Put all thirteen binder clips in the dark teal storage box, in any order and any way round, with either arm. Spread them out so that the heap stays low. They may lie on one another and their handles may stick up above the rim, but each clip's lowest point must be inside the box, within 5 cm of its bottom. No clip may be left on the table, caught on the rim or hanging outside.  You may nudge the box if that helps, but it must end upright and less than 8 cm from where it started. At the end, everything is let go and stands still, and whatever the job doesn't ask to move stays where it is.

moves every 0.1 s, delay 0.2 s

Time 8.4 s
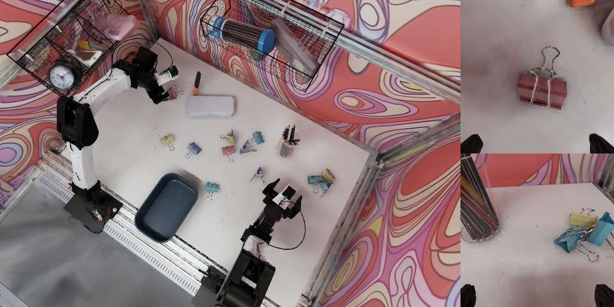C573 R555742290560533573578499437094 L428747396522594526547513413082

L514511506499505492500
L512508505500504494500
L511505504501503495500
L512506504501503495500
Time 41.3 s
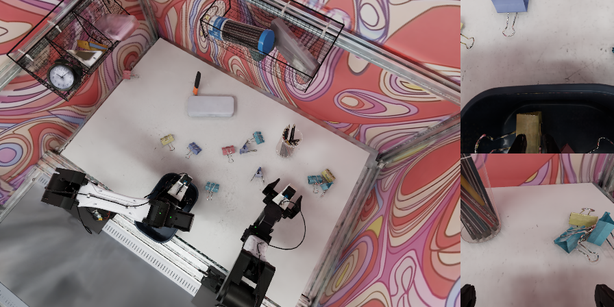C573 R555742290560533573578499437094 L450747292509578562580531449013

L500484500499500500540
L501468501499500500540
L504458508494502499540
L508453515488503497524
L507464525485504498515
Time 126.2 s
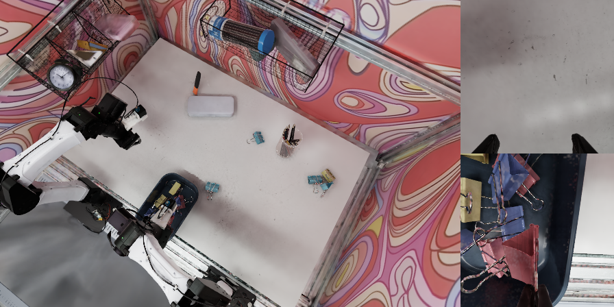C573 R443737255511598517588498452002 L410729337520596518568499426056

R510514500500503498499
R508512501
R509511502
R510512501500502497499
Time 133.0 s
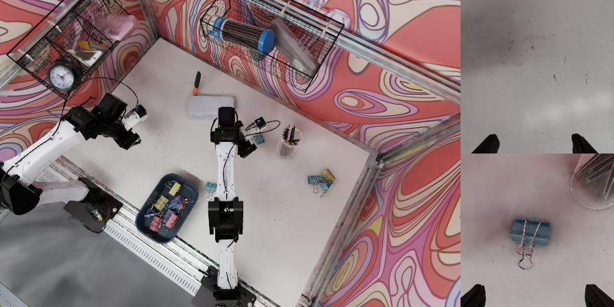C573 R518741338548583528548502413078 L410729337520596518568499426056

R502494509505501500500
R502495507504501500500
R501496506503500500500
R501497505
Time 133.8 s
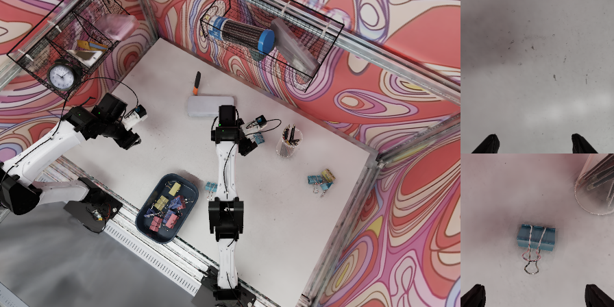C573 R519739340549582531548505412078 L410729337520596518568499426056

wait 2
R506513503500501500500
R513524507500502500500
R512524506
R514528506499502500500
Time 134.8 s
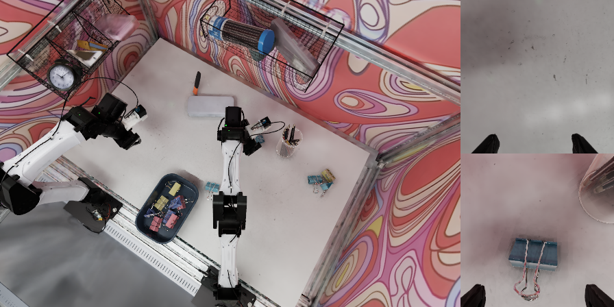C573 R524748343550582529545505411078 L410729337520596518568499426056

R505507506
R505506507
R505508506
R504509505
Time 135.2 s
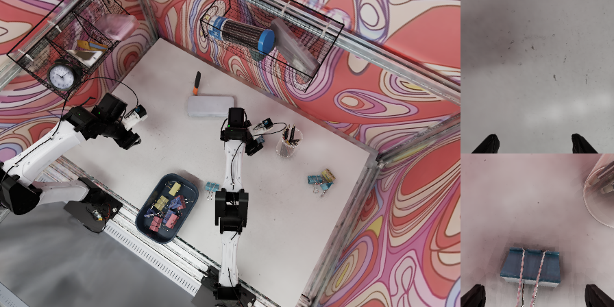C573 R527752344550581529544504410078 L410729337520596518568499426056

R503509504
R503508504
R502507505
R501505504
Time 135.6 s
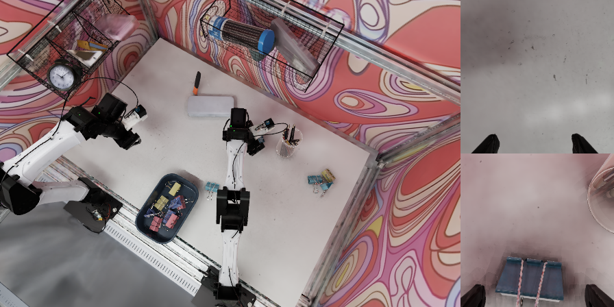C573 R529755345551581529544504410078 L410729337520596518568499426056

R500504503
R498502502
R497501502
R498502501
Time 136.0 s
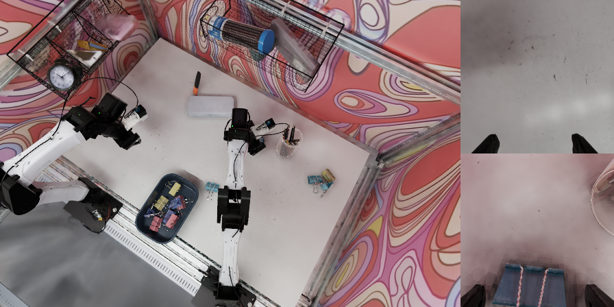C573 R530756346551581529544504410078 L410729337520596518568499426056

R497502501
R497502501
R498502500
R498502500500500501460
R498502500500500501460
R499501500500500501460
R499501500500500501460
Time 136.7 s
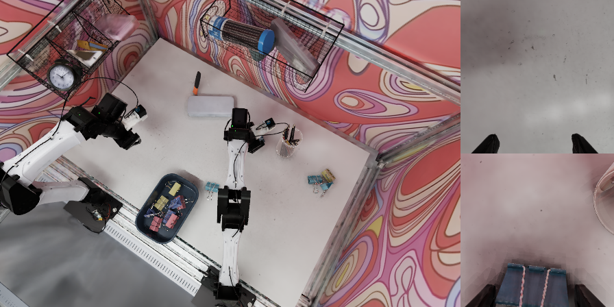C573 R529756346550581529544505411056 L410729337520596518568499426056

R499501500500500501460
R499501499500501500460
hold
hold
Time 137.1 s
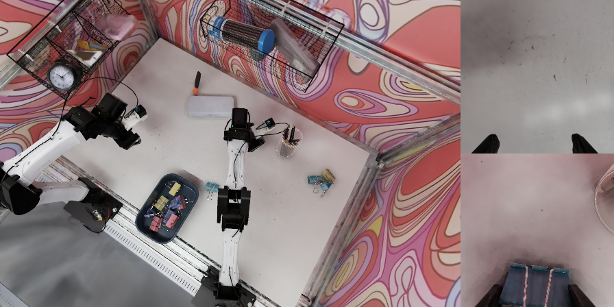C573 R529756346550581530545505411050 L410729337520596518568499426056

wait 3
R499484499499499500509
R500467500499497500500
R494456496497489501500
R488452491496482501500
R477460480493476501500
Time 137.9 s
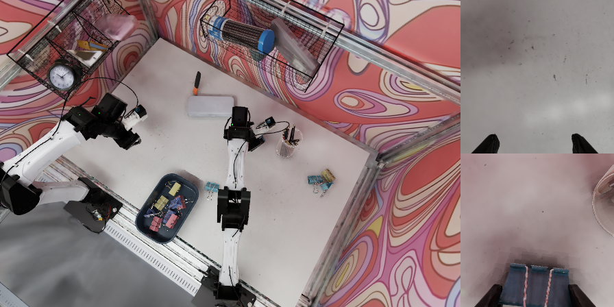C573 R529753347549582530545505411051 L410729337520596518568499426056

R470459475495474501500
R465460476498473501500
R459464482500471502500
R456469484501470502500
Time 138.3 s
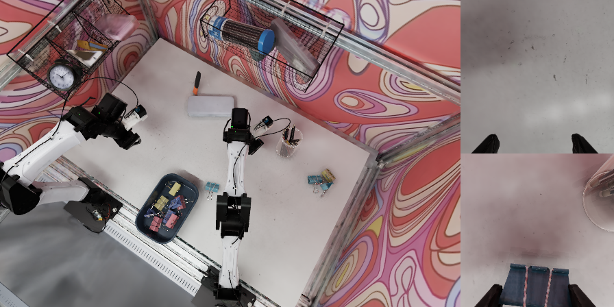C573 R524748339541586529560498420051 L410729337520596518568499426056

R456473484500470502500
R458474482500471502500
R458473482500471502500
R458473480500471502500
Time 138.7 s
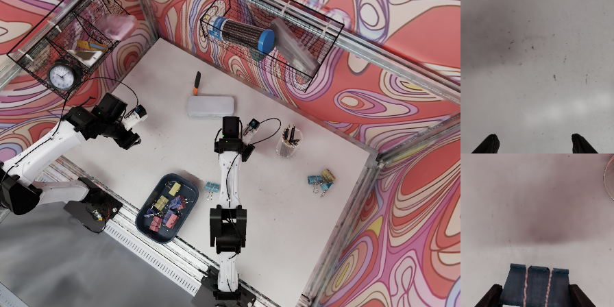C573 R512744332530590533579497439051 L410729337520596518568499426056

R458474479500471502500
R457475478500471502500
R457476476499471503500
R457477475499471503500
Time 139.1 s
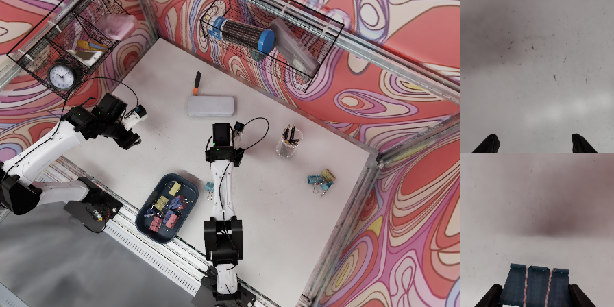C573 R501741325518592535592497461051 L410729337520596518568499426056

R458478473498471503500
R458478471497471503500
R458479470497471503500
R458479468496471503500
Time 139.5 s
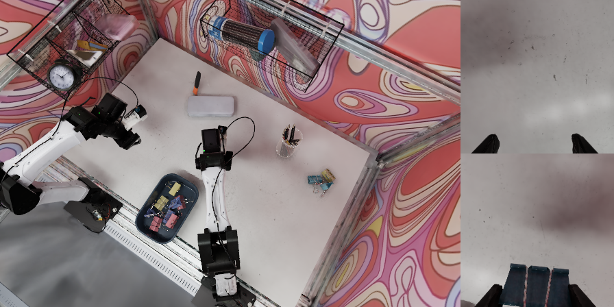C573 R489738319506594534599499485051 L410729337520596518568499426056

R458480466496471503500
R458480466496472503500
R458480466496472503500
R459479466496472503500
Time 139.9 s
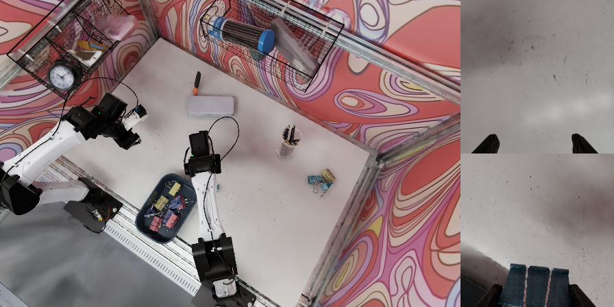C573 R475735311495596528599502514051 L410729337520596518568499426056

R460477467496471504500
R459474469497471504500
R459471471498471505500
R458472470497471505500
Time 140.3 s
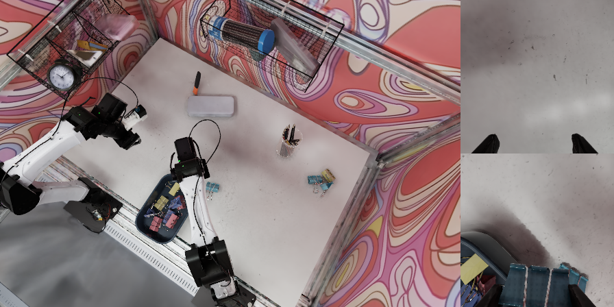C573 R465734303488597519594505535051 L410729337520596518568499426056

R459475468496472505500
R460479467495472505500
R460485466494472504500
R460494466492472504500
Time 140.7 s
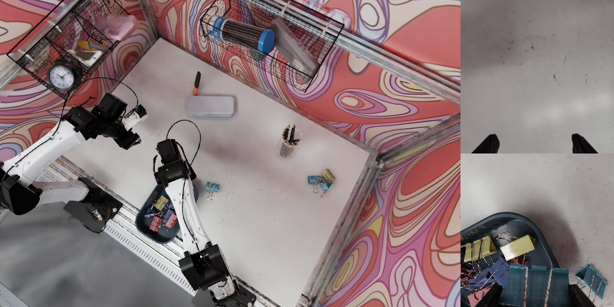C573 R452727297480597513581509557051 L410729337520596518568499426056

R461499467492472504500
R468512471492474504500
R476522475493476504500
R485528483496483504500
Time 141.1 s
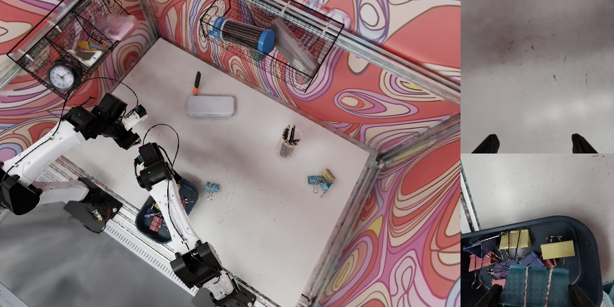C573 R438728288476597500562515577051 L410729337520596518568499426056

R492530487497488503500
R494526492499492503500
R493515495500494504500
R493512496501495504500
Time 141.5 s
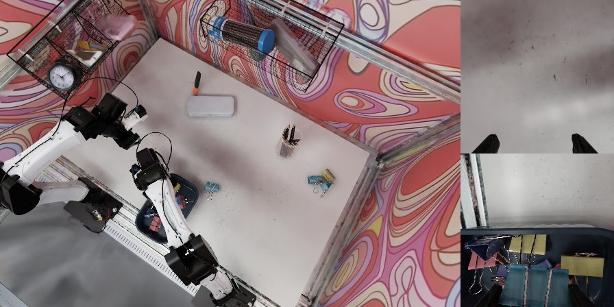C573 R437737285477597493554519582051 L410729337520596518568499426056

R493511495500496504500
R494512493499496503500
R494510493499496503500
R495509493499496503500
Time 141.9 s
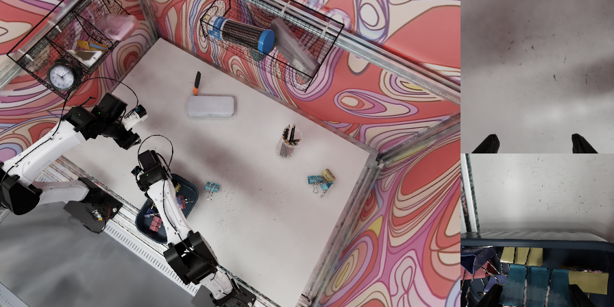C573 R436741286476597494553518583051 L410729337520596518568499426056

R495509492499496503500
R495509492499496503500
R495508492499496503500
R495505492498496503500
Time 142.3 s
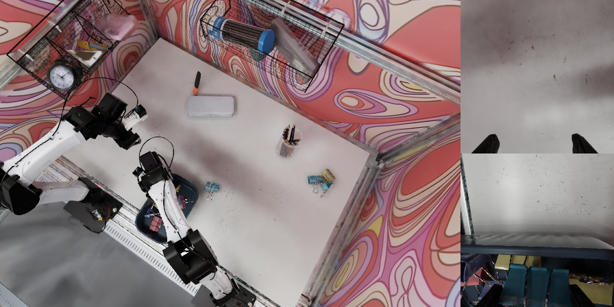C573 R436745286476597494553518583051 L410729337520596518568499426056

R495503492498496503500
R496501491498496503500
R496500491498496502500
R496500491498496502500
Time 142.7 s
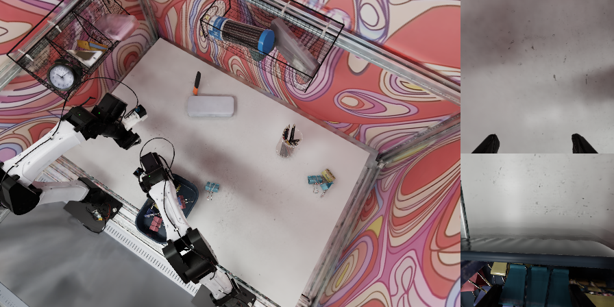C573 R436747286476597494552518583051 L410729337520596518568499426056

R497499491498497502500
R497499491498497502514
R498499494499498501511
R498497497500499501507
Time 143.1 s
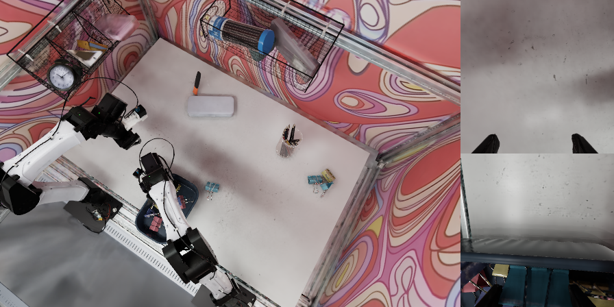C573 R436747285475597493551519584053 L410729337520596518568499426056

R499496499
R500497500
R501497501
R501497501
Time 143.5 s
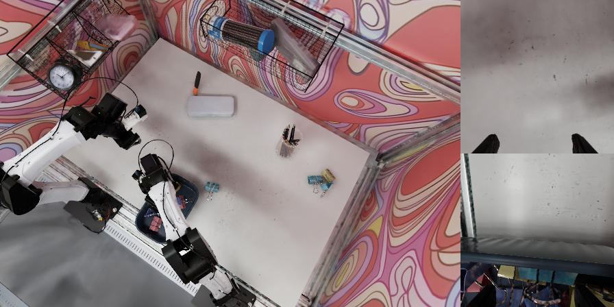C573 R435747284474596492549521584061 L410729337520596518568499426056

R500496501
R500497501
R500497501
R500497501
R501497501
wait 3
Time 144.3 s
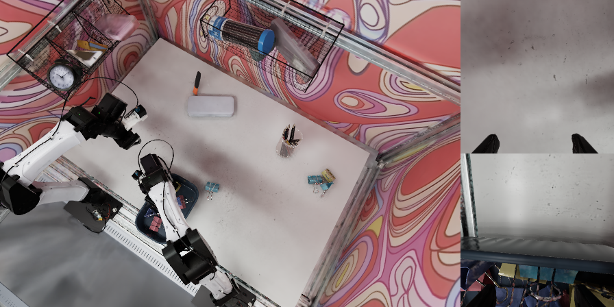C573 R435747284474596492549520585062 L410729337520596518568499426056

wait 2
R500483500500500500506
R500465500500500500506
R507452502501501499500
R514447502502502499500
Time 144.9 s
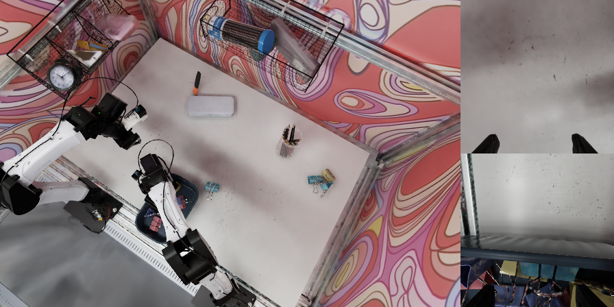C573 R435745284474596491549521584065 L410729337520596518568499426056

R530463499501503497500
R543479499501504495500
R551494501501504493500
R553503501501504493500
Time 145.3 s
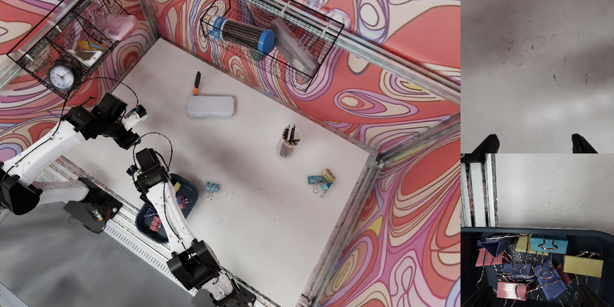C573 R437730285472596496550518584066 L410729337520596518568499426056

R551507501501503493500
R549507503502502494500
R548506505503502494500
R548505506504502494500
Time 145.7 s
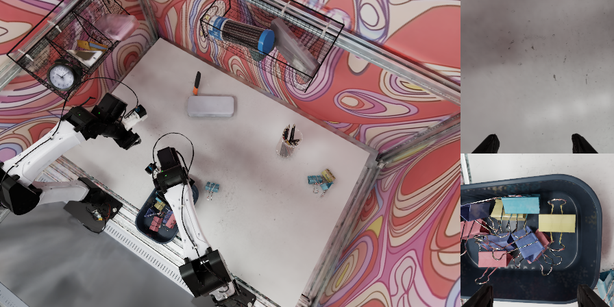C573 R455729285477597498557515581066 L410729337520596518568499426056

R548505506504502495500
R548505506504502495500
R548506506504502495500
R547506506504502494500
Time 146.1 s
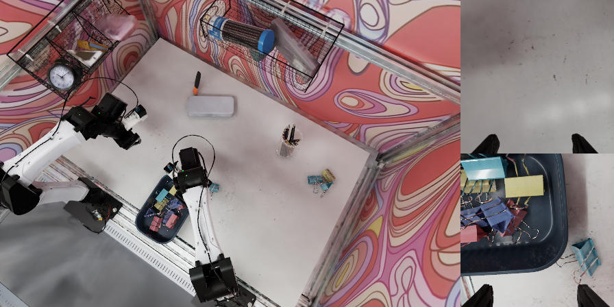C573 R468730285480598501561511578066 L410729337520596518568499426056

R547506505504501494500
R547505505504501494500
R548505505503501494500
R548505505503502494500
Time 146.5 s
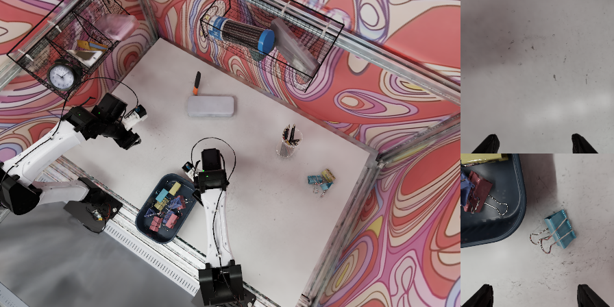C573 R483731286484599505565506576066 L410729337520596518568499426056

R548506504503502494500
R548506503503501495500
R548505503503501495500
R548504504503501494500
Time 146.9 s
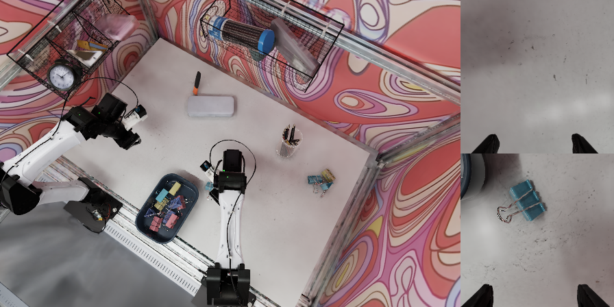C573 R499732288489599509569501572066 L410729337520596518568499426056

R548505504503501494500
R547506503502501494500
R548506504502502495500
R549507504502502495500
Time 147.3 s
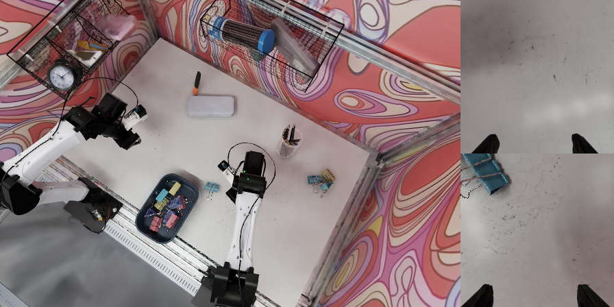C573 R512732288492599513572496569066 L410729337520596518568499426056

R549508506501502495500
R550508508501501494500
R550507509502501494500
R551506508502502494500
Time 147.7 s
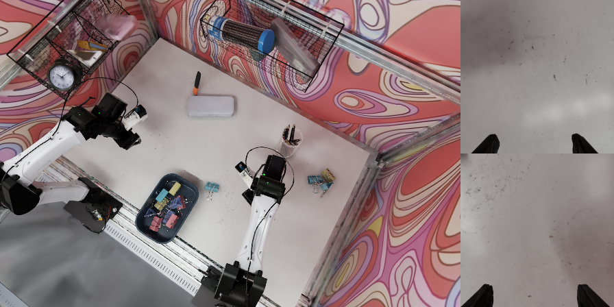C573 R528732287497599516575492565066 L410729337520596518568499426056

R551506508502502495500
R552506508502502495500
R551508507502502495500
R551508506501502495500
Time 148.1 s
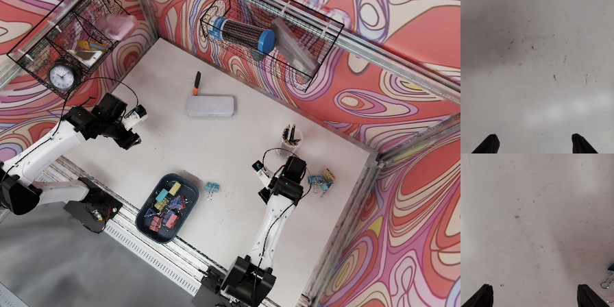C573 R540733288501598519577487562066 L410729337520596518568499426056

R551507507501502495500
R551507507501502495500
R551508506502503495500
R551509504501503495500
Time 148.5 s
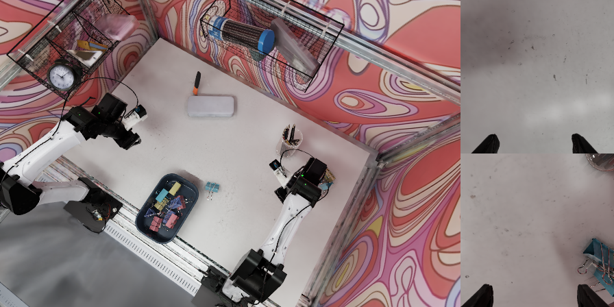C573 R555733290506598521579483558066 L410729337520596518568499426056

R552509504501503496500
R552508505501503496500
R549509504501503496500
R542510503500502497500
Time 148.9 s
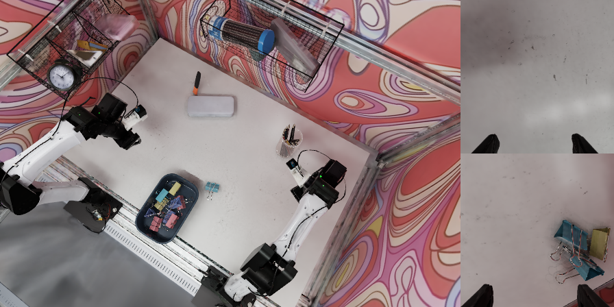C573 R570733291511596524581477554066 L410729337520596518568499426056

R535510502
R524510502
R519511500
R516512499
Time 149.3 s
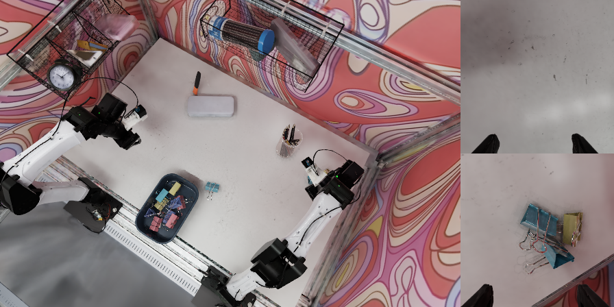C573 R582733292516595526581473551066 L410729337520596518568499426056

R518512500
R517513499
R515514498
R512514498498500503500
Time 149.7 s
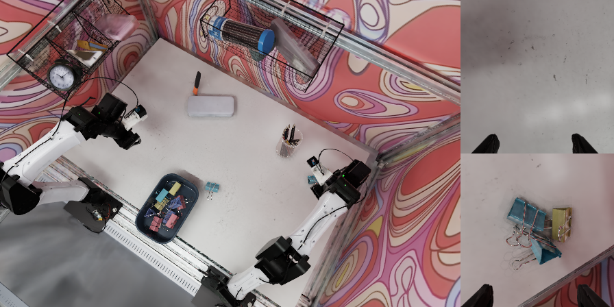C573 R586732292517595526581472552066 L410729337520596518568499426056

R512513499
R512513500
R510513500
R506514499
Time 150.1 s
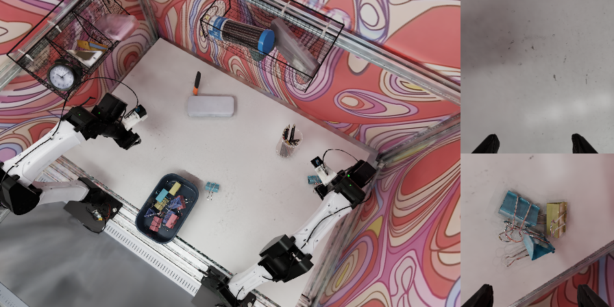C573 R590732292517595525581472551066 L410729337520596518568499426056

R504514499
R504514500
R504513500
R504513500
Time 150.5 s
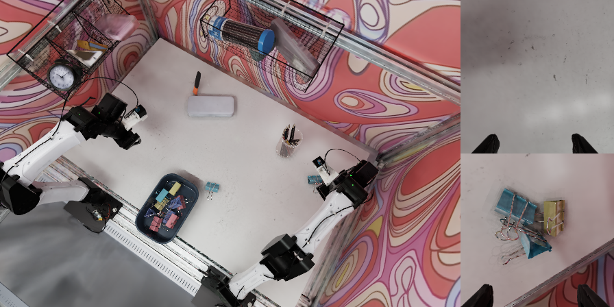C573 R590732292516595525581473552066 L410729337520596518568499426056

R504512499
R502507499
R501501500
R501498501
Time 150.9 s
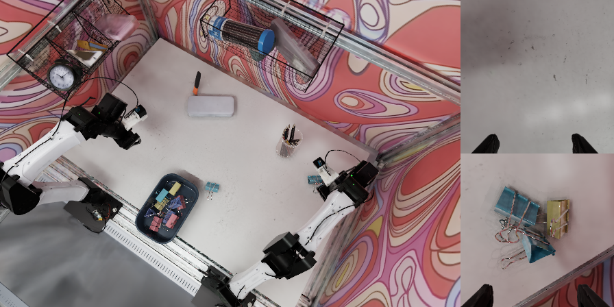C573 R591736292514596524582475552066 L410729337520596518568499426056

R500498501
hold
hold
hold
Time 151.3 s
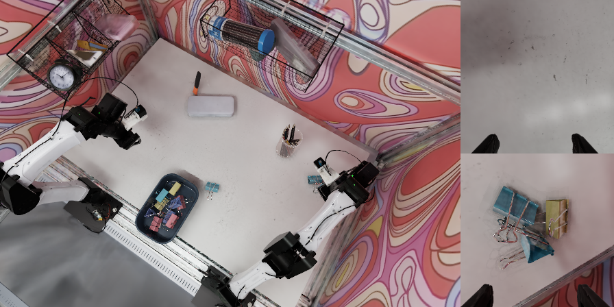C573 R592736292514596524582475552066 L410729337520596518568499426056

R503511504499499501500
R507521508498499503500
R507529510497499504500
R505531507496499504500
R500525504496499504500
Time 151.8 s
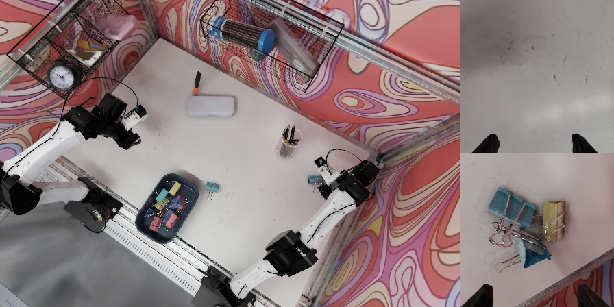C573 R593738294513596524581475552066 L410729337520596518568499426056

R500512503498499502500
R500508504
R500508503
R499511503
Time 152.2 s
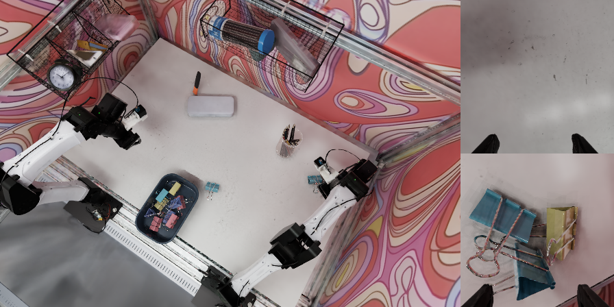C573 R595746295510597521582480553066 L410729337520596518568499426056

R499513503
R499516503498499501500
R498518503
R499518502
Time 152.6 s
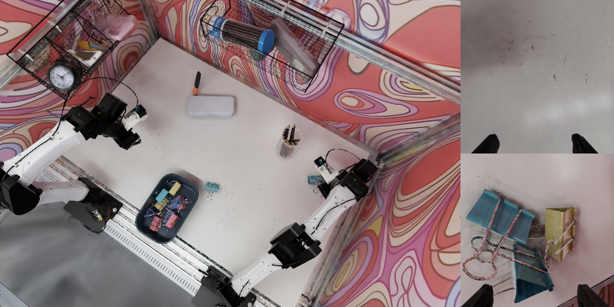C573 R595747295510597521582480553066 L410729337520596518568499426056

R500512502
R500506502
R499504502
R499504502
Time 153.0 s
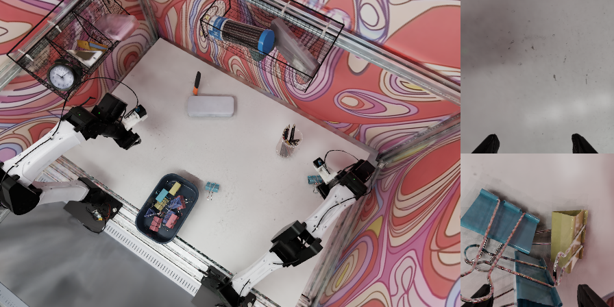C573 R595751295509598520582482554066 L410729337520596518568499426056

R499505501
R499505501
R498505501
R498505500
R497505500499499501460
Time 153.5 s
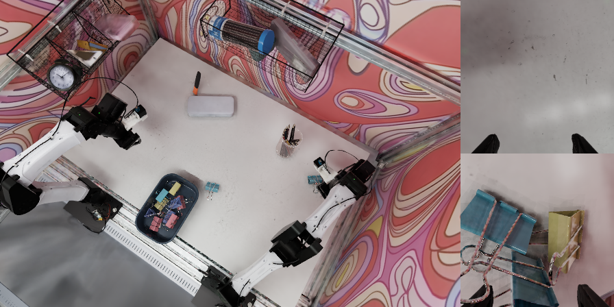C573 R596751296509597520582481554066 L410729337520596518568499426056

R498503500499499501460
R498502500499500501460
R498502500499500500467
R499501501500500500468
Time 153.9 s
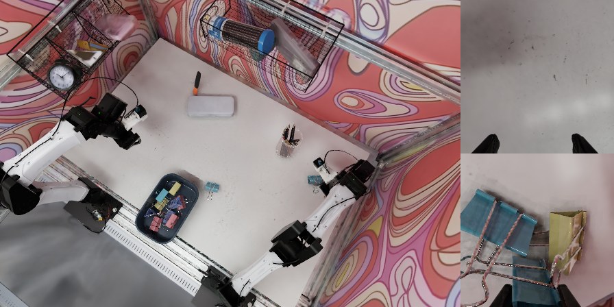C573 R596751296509597520582481554033 L410729337520596518568499426056

R499502501500500500468
R498502500
R498502500
R498502500
R498502500
R498502500
R498502499
R498502499
R498502499
R498481500501500501490
R498459500502499501490
R494440498505498500490
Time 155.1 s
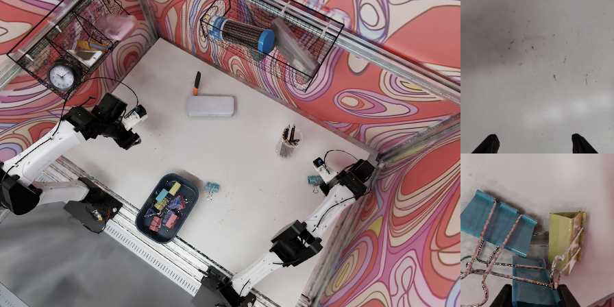C573 R595751296509597520582481554033 L410729337520596518568499426056

R487428495508498500490
R468435485508497502490
R457433480509497501490
R453437480511497498490
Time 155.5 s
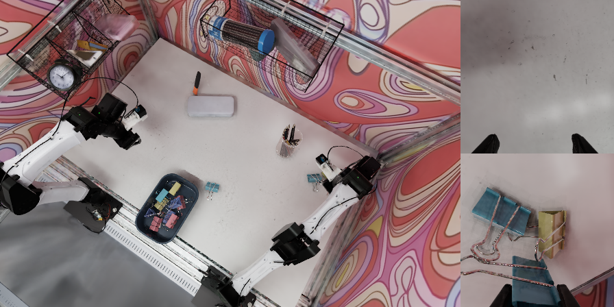C573 R594742296508597522581481555033 L410729337520596518568499426056

R458444487513497495490
R465458493513498495490
R467469494512499496490
R467473493511499497490
